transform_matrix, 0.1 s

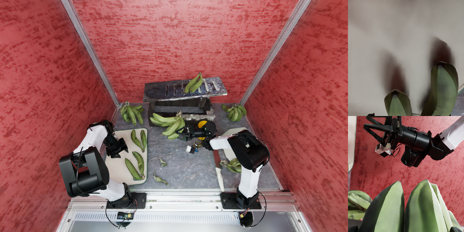R 304 36 196, -11 99 6, -23 -8 97, 73. L 227 360 93, -10 -22 -97, 57 -81 13, 45. Camera -51 59 797, 63 -1 -77, 0 -100 1
right matrix: -0.966 -0.234 -0.113 0.304 -0.096 -0.082 0.992 0.036 -0.241 0.969 0.057 0.196; gripper: 0.073
left matrix: 0.816 0.569 -0.098 0.227 0.540 -0.812 -0.221 0.360 -0.205 0.128 -0.970 0.093; gripper: 0.045

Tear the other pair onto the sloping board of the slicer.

right matrix: -0.968 -0.229 -0.107 0.304 -0.090 -0.080 0.993 0.037 -0.236 0.970 0.057 0.197; gripper: 0.062
left matrix: 0.841 0.541 -0.002 0.239 0.500 -0.780 -0.377 0.326 -0.205 0.316 -0.926 0.152; gripper: 0.051
